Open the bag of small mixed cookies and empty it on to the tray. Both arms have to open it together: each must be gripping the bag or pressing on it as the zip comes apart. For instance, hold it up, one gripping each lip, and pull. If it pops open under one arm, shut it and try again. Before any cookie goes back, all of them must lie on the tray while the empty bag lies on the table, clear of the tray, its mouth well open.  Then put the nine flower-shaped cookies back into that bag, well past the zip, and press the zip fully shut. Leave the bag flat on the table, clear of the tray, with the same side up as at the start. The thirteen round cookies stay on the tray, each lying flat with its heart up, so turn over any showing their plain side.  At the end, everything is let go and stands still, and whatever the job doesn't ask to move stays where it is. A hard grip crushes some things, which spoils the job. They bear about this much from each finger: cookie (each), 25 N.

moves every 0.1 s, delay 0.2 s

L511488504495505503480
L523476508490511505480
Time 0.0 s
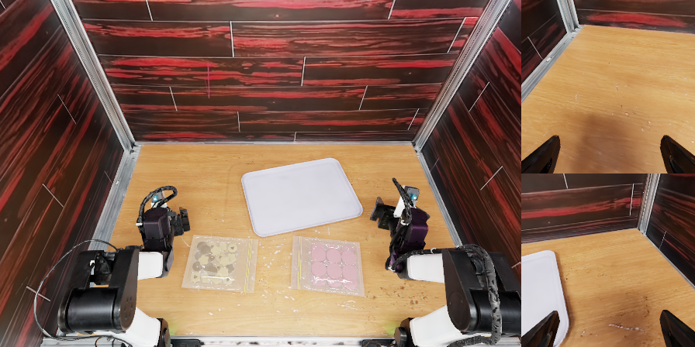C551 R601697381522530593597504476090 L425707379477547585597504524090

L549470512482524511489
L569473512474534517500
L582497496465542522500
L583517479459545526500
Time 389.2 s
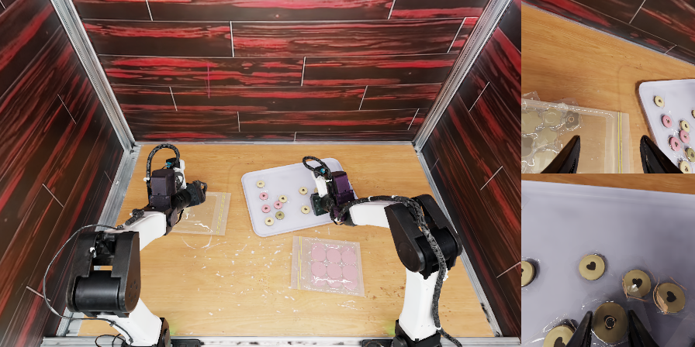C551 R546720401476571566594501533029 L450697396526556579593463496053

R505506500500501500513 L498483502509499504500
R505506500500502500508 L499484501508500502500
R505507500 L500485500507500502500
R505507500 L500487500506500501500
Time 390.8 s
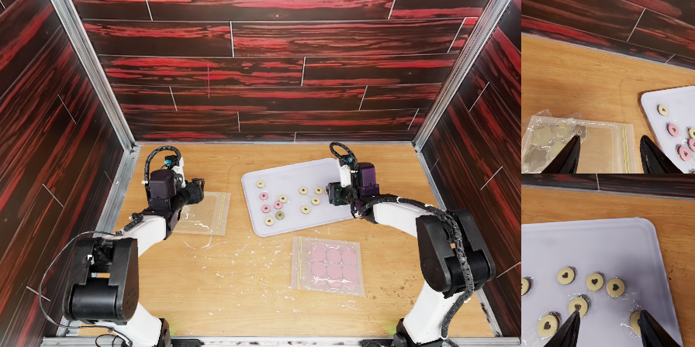C551 R563703400481564574598510517052 L448692397521548585595471493053

R512468496512505517500
R499468501511501511500
R495471503509499508500
R494476502507498505500
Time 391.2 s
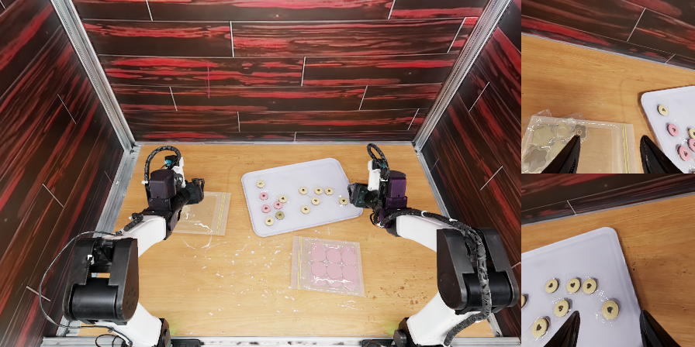C551 R576699397482555581597526504052 L448692397521548585595471493053

R495481501505498504500
R495482500504498503500
R496482500504499503500
R497485500504499502500
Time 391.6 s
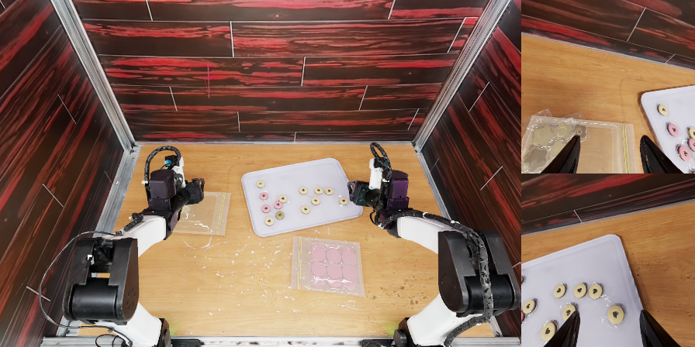C551 R575696397480552583596529505052 L448692397521549585595471493053

R498490500
R498496501
hold
hold
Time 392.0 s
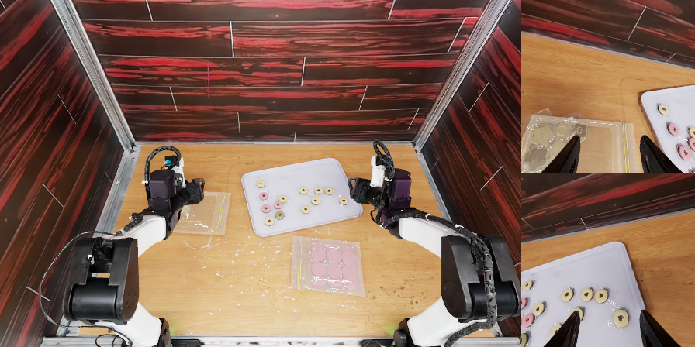C551 R574692397478548585595530507052 L448692397521549585595471493053

hold
hold
hold
hold
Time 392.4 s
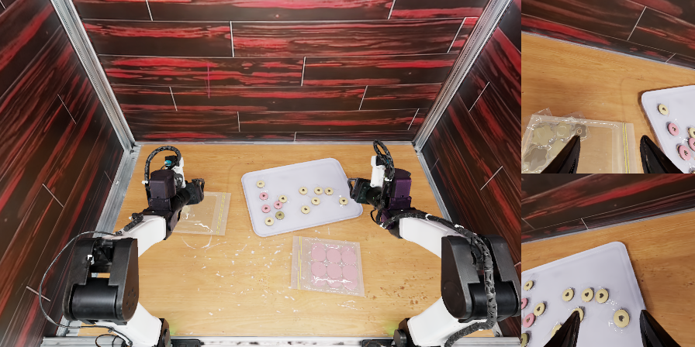C551 R574692397478548585595531507053 L448692397521549585595471493053

hold
hold
hold
hold
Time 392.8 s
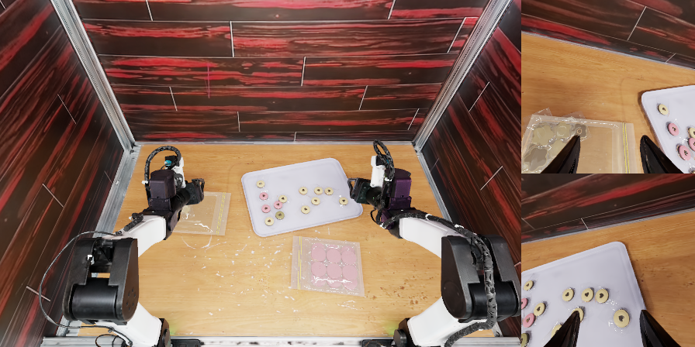C551 R574692397478548585595531507053 L448692397521549585595471493053

hold
hold
hold
hold
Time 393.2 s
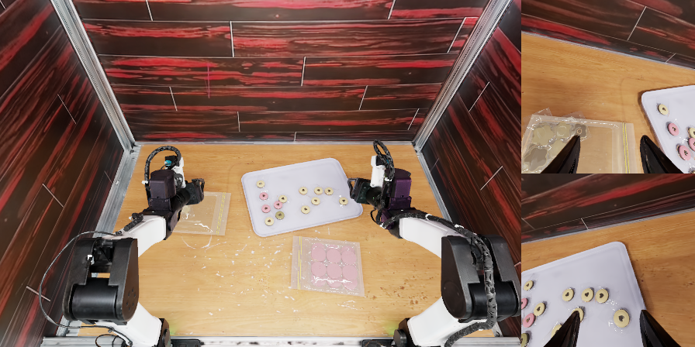C551 R574692397478548585595531507053 L448692397521549585595471493053

done
